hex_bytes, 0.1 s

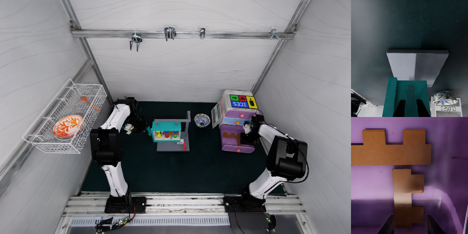R 459 807 467, 5 97 22, 99 -2 -11, 37. L -167 721 487, 42 91 -1, -1 2 100, 10. Camera 865, 1 76 64, 100 -1 0

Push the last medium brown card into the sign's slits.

8008008008097FD7FE92F800800800800800800FFF
